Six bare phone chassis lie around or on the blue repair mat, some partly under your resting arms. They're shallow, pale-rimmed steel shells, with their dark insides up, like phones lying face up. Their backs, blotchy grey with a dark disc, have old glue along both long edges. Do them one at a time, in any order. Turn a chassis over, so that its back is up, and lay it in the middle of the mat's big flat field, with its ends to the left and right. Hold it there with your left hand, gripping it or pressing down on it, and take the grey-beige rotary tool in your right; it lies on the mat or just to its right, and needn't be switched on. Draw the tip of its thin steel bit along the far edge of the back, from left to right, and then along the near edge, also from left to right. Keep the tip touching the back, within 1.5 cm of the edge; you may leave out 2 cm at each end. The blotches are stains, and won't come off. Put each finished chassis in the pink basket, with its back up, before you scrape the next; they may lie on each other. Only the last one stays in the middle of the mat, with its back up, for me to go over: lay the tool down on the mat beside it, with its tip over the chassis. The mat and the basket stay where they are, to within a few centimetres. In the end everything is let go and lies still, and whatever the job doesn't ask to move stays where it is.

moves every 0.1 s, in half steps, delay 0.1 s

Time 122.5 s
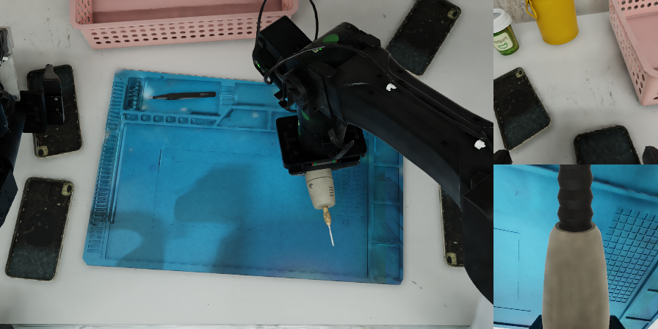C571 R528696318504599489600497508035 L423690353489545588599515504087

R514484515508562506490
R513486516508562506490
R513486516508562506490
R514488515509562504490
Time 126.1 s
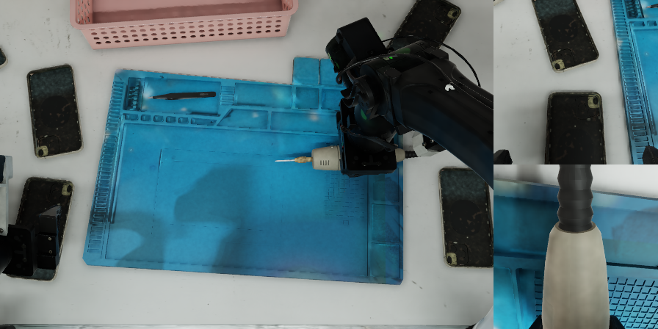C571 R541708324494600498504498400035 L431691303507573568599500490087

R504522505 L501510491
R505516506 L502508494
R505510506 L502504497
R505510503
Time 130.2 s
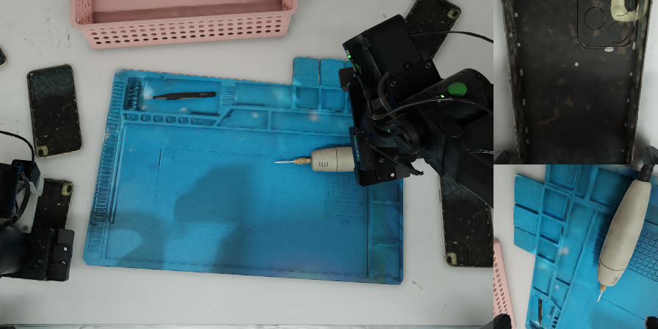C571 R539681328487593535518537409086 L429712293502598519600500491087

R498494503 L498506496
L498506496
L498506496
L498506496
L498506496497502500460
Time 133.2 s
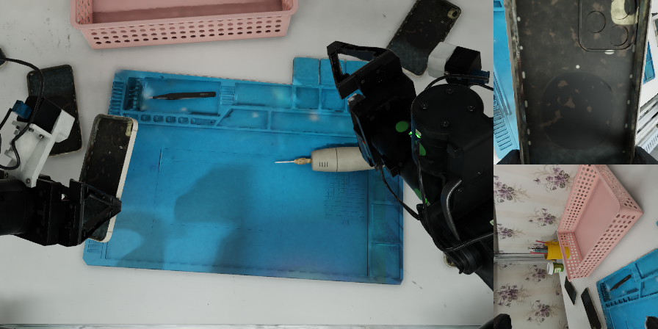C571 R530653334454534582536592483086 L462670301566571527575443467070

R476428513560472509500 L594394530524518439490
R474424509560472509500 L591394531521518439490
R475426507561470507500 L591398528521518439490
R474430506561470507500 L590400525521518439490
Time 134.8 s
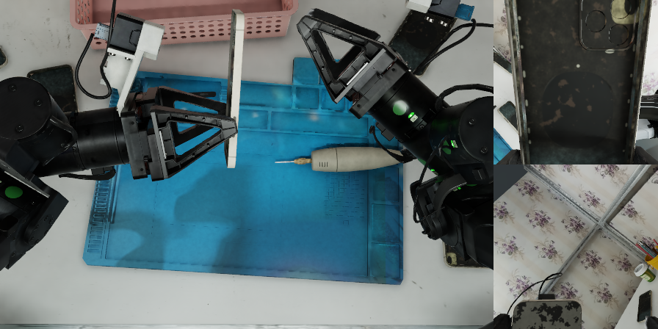C571 R517628334423471558515579559086 L500638312599497516507419441070

R477496484507490500500 L511462498512504487490
R477496484507490500500 L511462498512502487490
R479496488507490500500 L511462498512502487490
R486498492506492499500 L507464497511502488490
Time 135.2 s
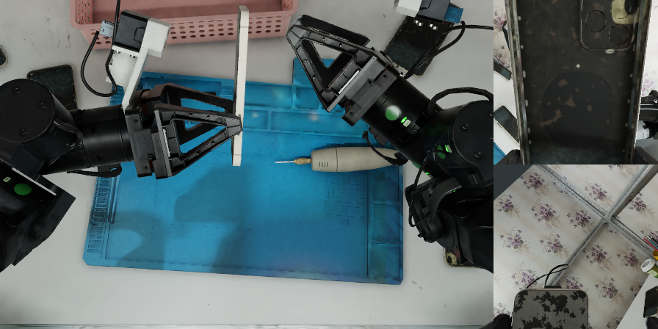C571 R514628332422470555512579560086 L501637312599494514504420440070

R489498495506494499500 L503468500510500490490
R492496494506494499500 L502470501509500491490
R492496494506496499500 L502472501507500493490
R493496495506496499500 L502474501507500493490
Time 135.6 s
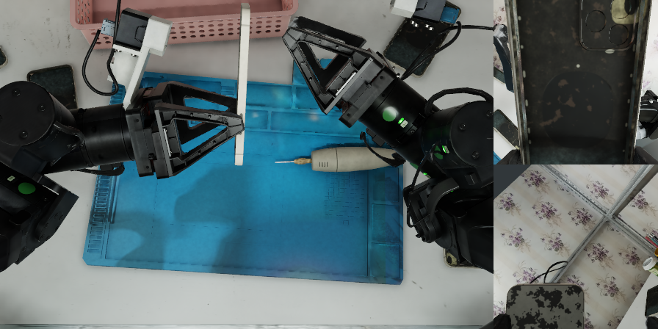C571 R514628332421471554512579561086 L502636312599492514502421439070

R492496497506496499500 L503476500506500495490
R494496498504496501500 L502480501505500496490
R497498498 L502484501
L500486503
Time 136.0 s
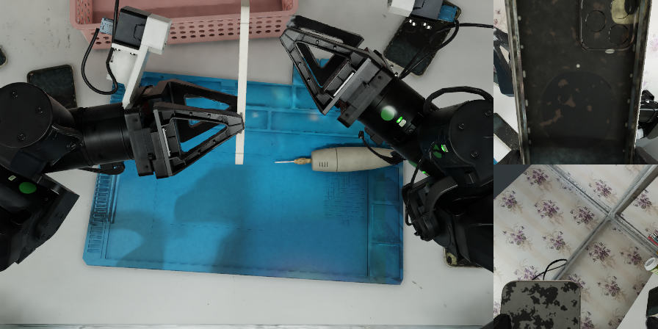C571 R513627332420470552511577562086 L502634312599490513500422438070

L502492501
hold
hold
R499504502
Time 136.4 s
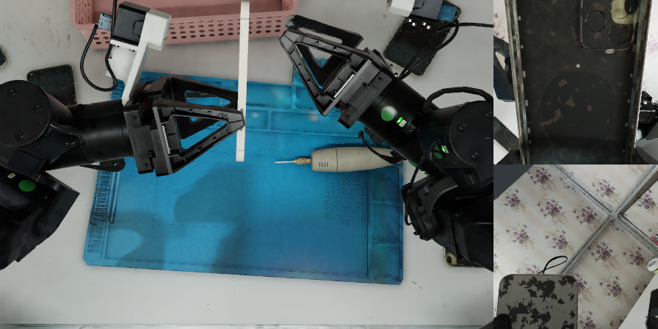C571 R513627331420469551511577563086 L502633312598489513500422437070

R499504502
R499504502
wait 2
R494500491500498500500
R488498479500494500500
R485494472502492501500
R486492471502492501500
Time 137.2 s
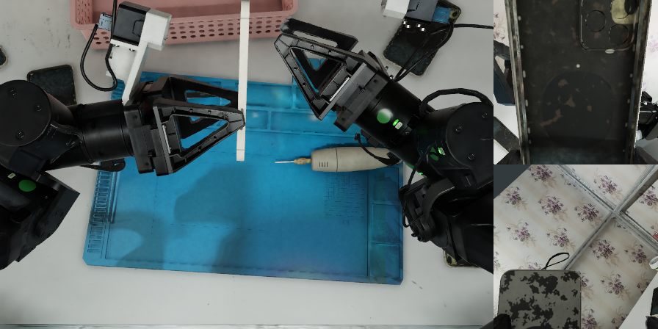C571 R510627329419469549509577563086 L502633312598489514500422437070

R496492478
R502494484
R504498491
R504500491
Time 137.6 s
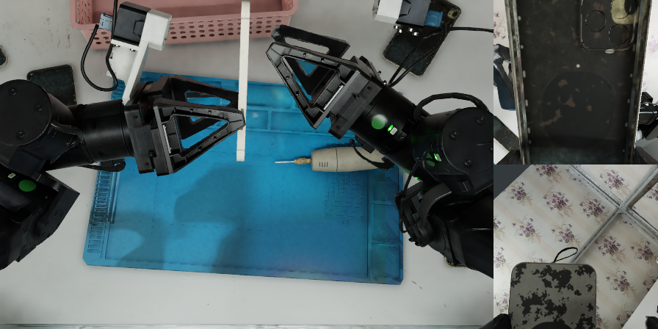C571 R509626328418468547507576564086 L502633312599489514500422438070

R504500491
R504500491
R505502493
R502506497
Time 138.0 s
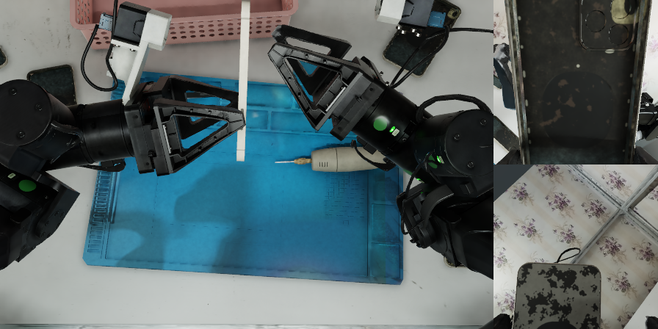C571 R510625327418467547507576565086 L502633312599489514500422438070

R488508489498496499500
R476506478498490499500
R480504480498492499500
R481502482498492499500
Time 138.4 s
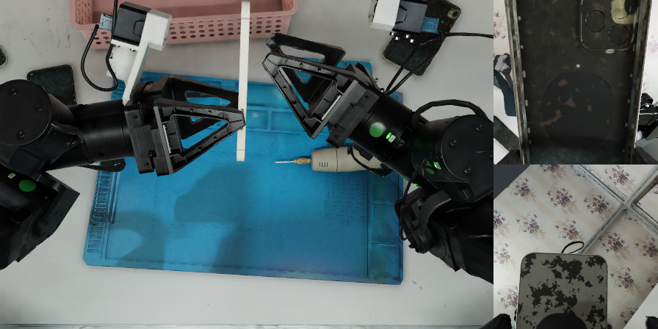C571 R507626324416468544505576565086 L502633312599489514500422438070

R483502483498494499500
R481502482498492499500
R483502486498494499500
R486502492498496499500
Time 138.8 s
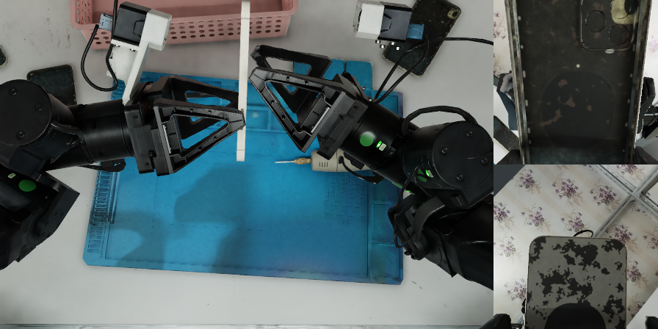C571 R504626321414468540502576565086 L502633312599489514500422438070

R483502496498496499500
R483502500
R480500503498496499500
R483500507
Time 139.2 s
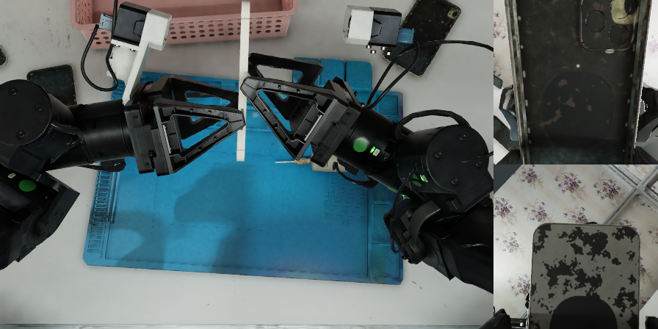C571 R502626319413468538500576565086 L502633312599489514500422438070

R487500511
R490494510
R493492510
R493492510
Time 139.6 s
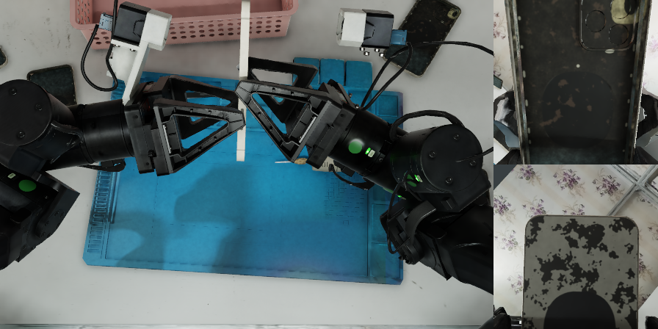C571 R501627319413469538500577564086 L502633312599489514500422438070

R493492510
R494494508
R497498505
R499500504
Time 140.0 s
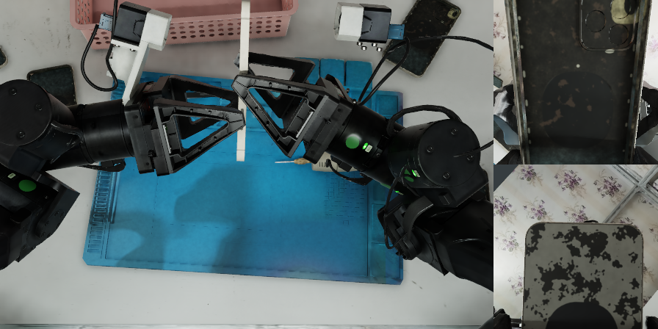C571 R500626320413469537500576564086 L502633312599489514500422438070

hold
hold
hold
hold
R502500501500500500460
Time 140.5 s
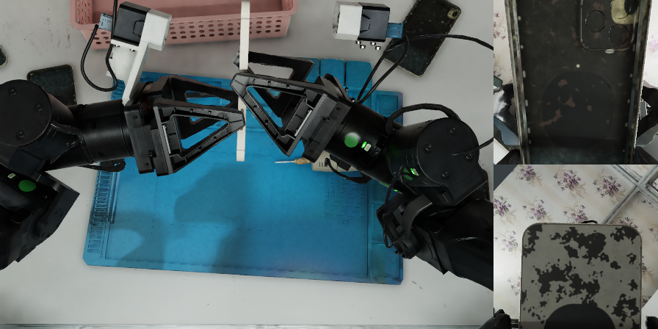C571 R500626320413469537500577564086 L502633312599489514500422437070

R502500501500500500460
R502498501502500501460
R500498500502500501460
R500498500502500501460
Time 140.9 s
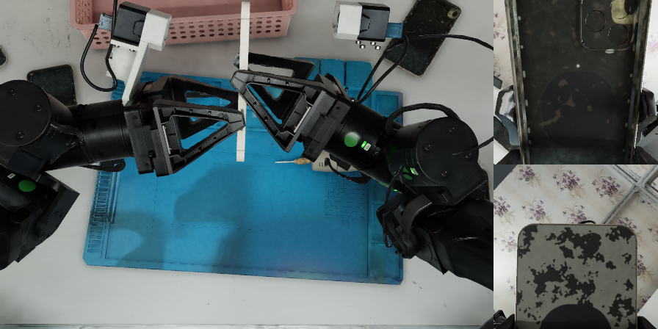C571 R500626320413469538500577564070 L502633312599489513500422437070

L499502502500498500518
L499502502500500500518
L499502502500500500515
R502494497
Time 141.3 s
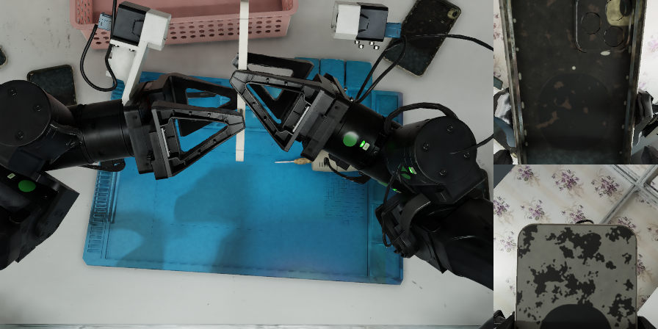C571 R500627321413470538501577564070 L502632312598489514500422437086

R502492497
R502492497
R528510495505496493490 L490502500
R553526494509492484490 L481502499
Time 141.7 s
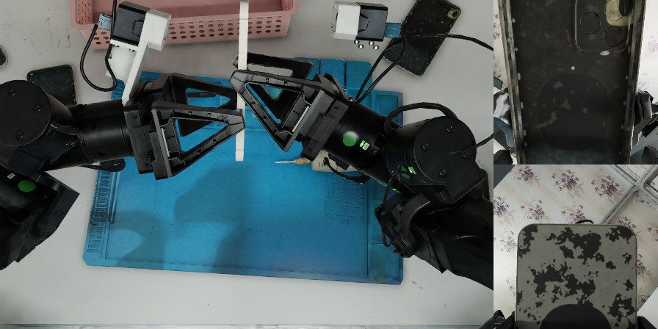C571 R500627320412470537500577564070 L502632312598489514500422437086

R550528492508492486490 L483502496
R530550482510486473490 L472504495
R507572476512480462490 L463510493
R496592475515476452490 L449516493495502504500
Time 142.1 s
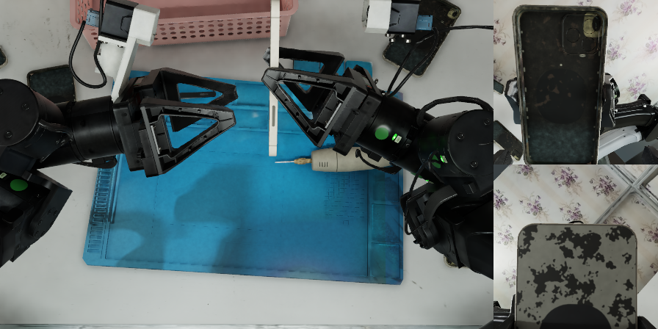C571 R507630320408475531504572569070 L498630313598488515500424435086

R492600480514478449490 L443522491492504504500
R485604477514476446490 L442528488488506506460
R483600478515476444490 L444536489483508510460
R486594482517476446490 L451546490480508515460
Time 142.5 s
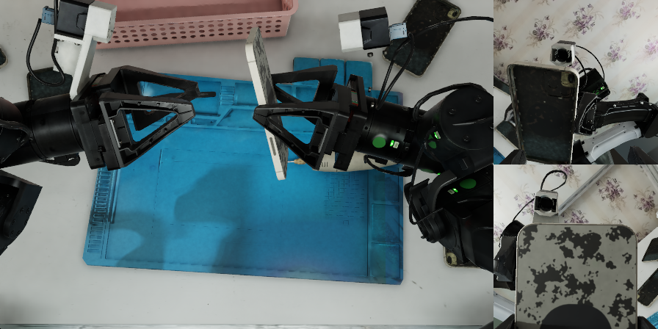C571 R505642318402496520513564576070 L488631314598489517503425434047

R489596485517478446490 L457552489476508517460
R489604485515478444490 L467562488473508520463
R490614483513478443490 L475566490473508520484
R491616479512476442490 L481564492472506522500
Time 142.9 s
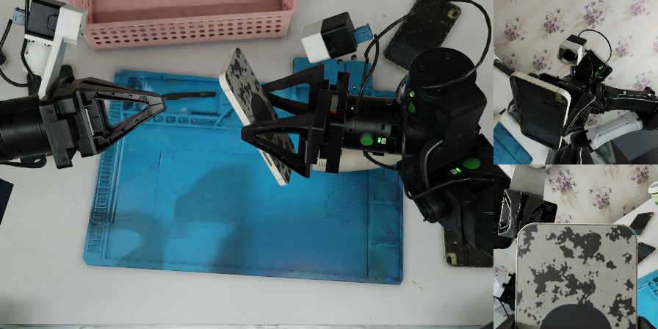C571 R503652319402517514521550584070 L482636314598498518509421440000

R491614474511476444490 L485556494473506520500
R493612473512476442490 L483550496476504520500
R495610472513476443490 L482552494477504518500
R497608473513476443490 L483556493476504520500
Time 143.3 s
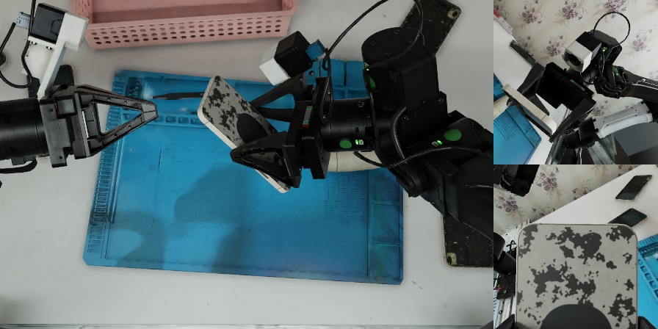C571 R500665318409540506522537590070 L479641315598508518517417447000

R500606473513478443490 L483556493474504519500
R501604474513478443490 L483556493474504519500
R505600476515478442490 L481558492474504519500
R506598477515478442490 L481556492474502519500
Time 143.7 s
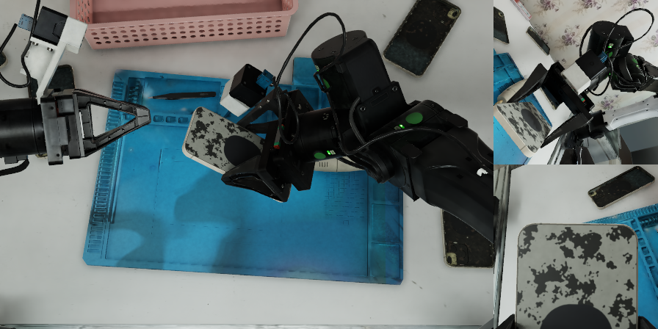C571 R498677316421562502519522596070 L477647316597519517525415453000

R508598479515480442490 L481554492474502519500
R511604478512480445490 L481552492474500519500
R514610480511482447490 L481550492476500517500
R519594484507486456490 L485542490478500514500
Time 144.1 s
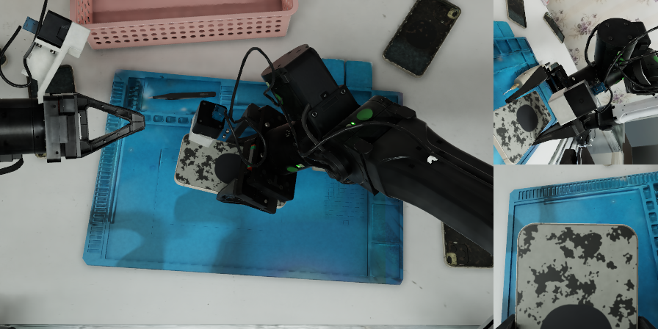C571 R496691314439579501513509599070 L474653317594529516533415459000

R520592485507488463490 L485540490479500512500
R518592488506488467490 L484538491479500512500
R515586489505490472490 L485534494482500512500
R515580486501492478490 L485538494479500512500
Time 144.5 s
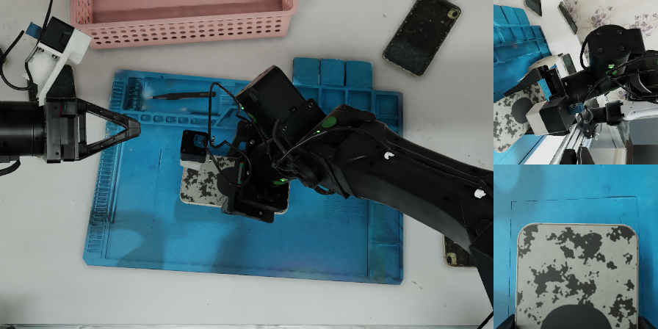C571 R497702314450587502509503600070 L473657317592535515538415464000

R516568484500494486490 L484542491478500514500
R516552482498496489490 L484548491476500517500
R518542478495496489490 L486554492474500519500
R516530477494496491490 L491560491474500519500
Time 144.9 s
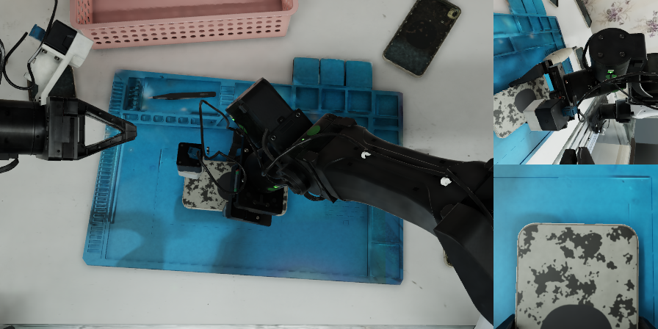C571 R497709315454589505508498600070 L471663318589544512546416469000

R517526476491496491490 L497566490474498516500
R519528474491496491514 L504568488477498515500
R520528472490496490513 L512574487476498513500
R519496474491498491511 L519578484476498510500
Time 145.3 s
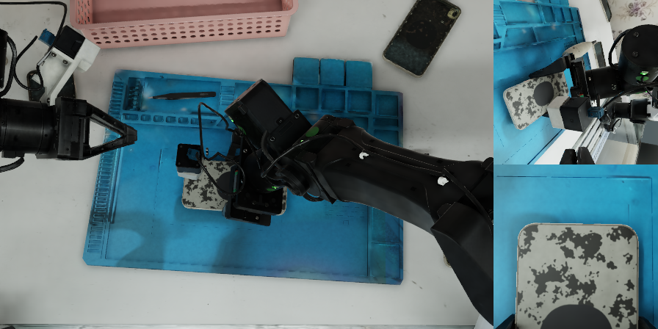C571 R497709315454589505507498600077 L470669319585551511552419474000

R512458479492498494500 L523578485477498508500
R509452484493498495500 L516558487481496506500
R510420497499498502476 L517548490483496503500
R514402505504498505477 L517546490484496501500
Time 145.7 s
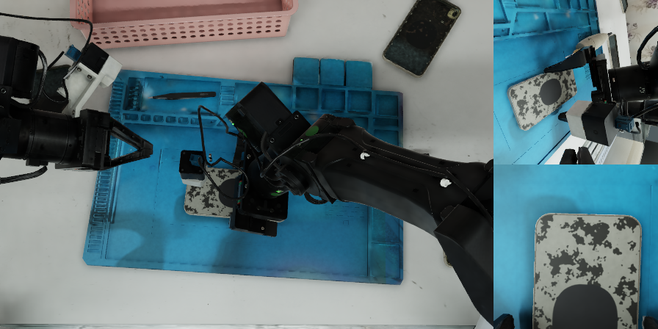C571 R499707313458591501506502600071 L473678318583556509556420477000

R521390508504498508488 L522552486483498503500
R518412506503498507500 L516546484483498503500
R538430515505498511500 L516544484484496501500
R560448519506494512500 L516544484486496500500
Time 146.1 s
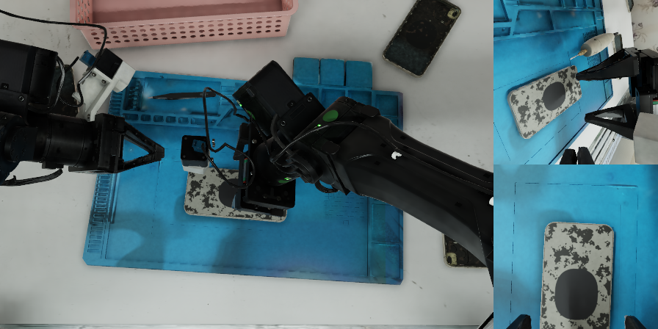C571 R501695314455589504505498600059 L476682319582556509557421477000

R577448526508492516500 L523552482486498500500
R560458513508492513500 L516542484486498500500
R555468509508488516500 L516540487486498500500
R560476509510486517500 L516540487487496501500
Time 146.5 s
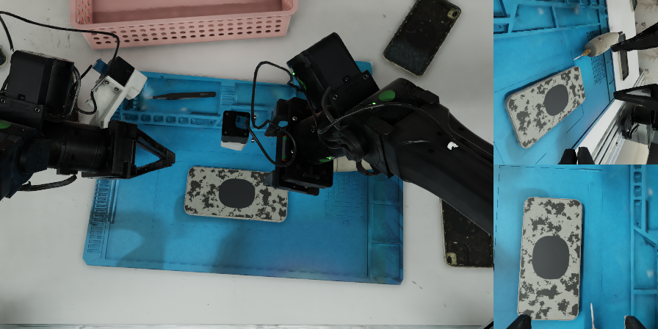C571 R511690320451586509504493600059 L479686318582556509557421478000

R573476515510486520500 L522548483484498501500
R558472519512490518500 L514544480484498501500
R550476516515486520500 L512540484484498501500
R548484512514484522500 L510538483487498501500
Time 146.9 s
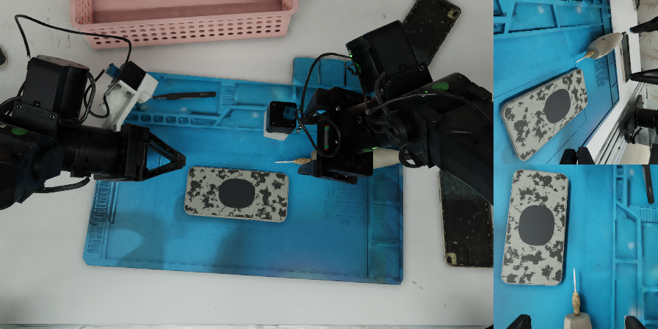C571 R523690325445583511503488599059 L482689318582556508557420478000

R551488512512486521500 L511538481487498501500
R547486516513488519500 L510538480484498501500
R526484509513488516500 L506532482486498502500
R516490502508488516500 L504530483486498502500
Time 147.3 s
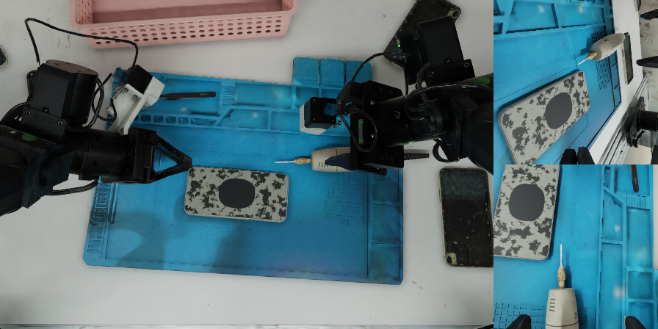C571 R531690328439578514500483599059 L484691318582556509556420478000

R514498500505490513500 L502530480486498502500
R516500502504494512500 L501532478484498501500
R516506499502494511500 L499532477484498501500
R512506496500496510500 L501530478484500501500
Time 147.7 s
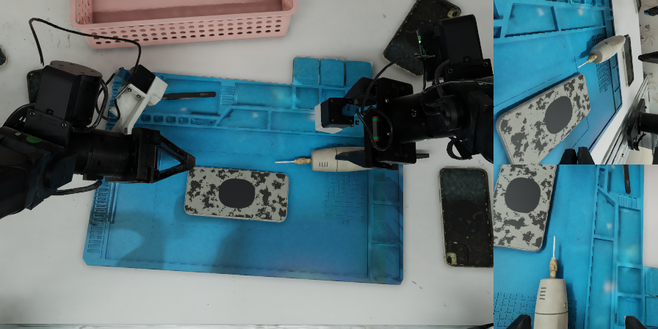C571 R534690329436576515498479598059 L485692319583556510556420478000

R511504498500496510500 L501528478484500501500
R511504498500496510500 L501528478483500503500
R511504498500496510500 L499528477484500501500
R508502496499498509500 L499526477486500502500
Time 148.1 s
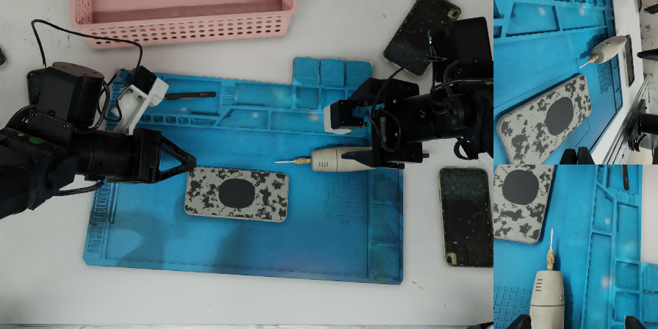C571 R536692330435574515497477597059 L485693319583556509556420478000

R503500492497498508500 L499526477486500502500
R499496492495498507500 L497526476483500503500
R499498492495500507500 L497526476483500503500
R499498492495500507500 L498522479486500502500
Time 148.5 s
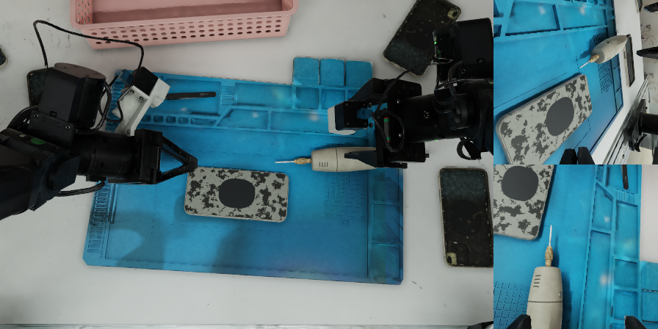C571 R537692331434574515496476597059 L486694318582556508557420480000

R499496492495500507500 L498516482489500502500
R500496493494500505500 L498506489493500500500
R502498494495500504500 L499502494
R500500493
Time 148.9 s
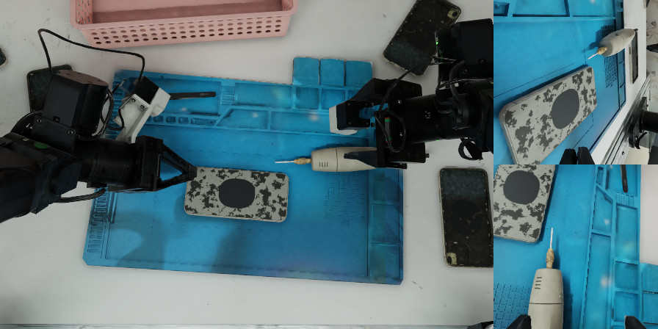C571 R537692330432572515497477597059 L485696316582557507557420483000

hold
hold
hold
hold
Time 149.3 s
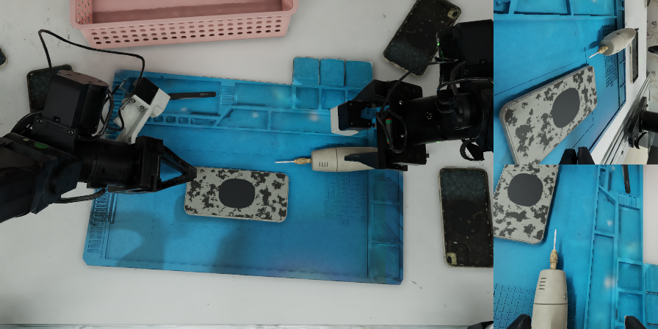C571 R537692329432572514497478598059 L485696316582557506557420483000

hold
hold
hold
R500526497491502499500 L499524504493502503500
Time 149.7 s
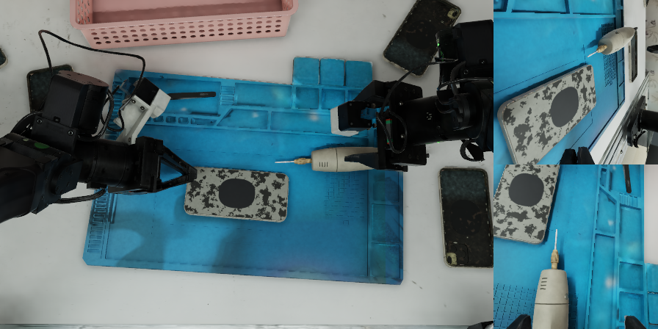C571 R537692329432572513497479598059 L485696316582557506557419483000

R499550494482502497500 L497546508488504506500
R499548494483502496500 L499540509491504506500
R500546493483502496500 L499526512495504504500
R501538496486504495500 L500512514500504503500
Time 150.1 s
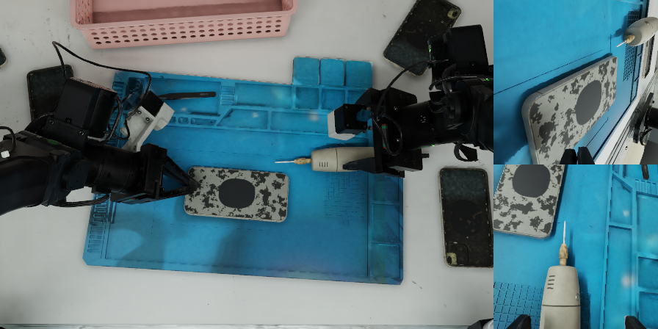C571 R537699328433574507496487599059 L485704314580560498560420492000

R502542494483504496500 L500516514499502502500
R502540494486504495500 L499518509499502502500
R501528498491504496500 L499510512
R502522501493504495500 L501506513503502500500
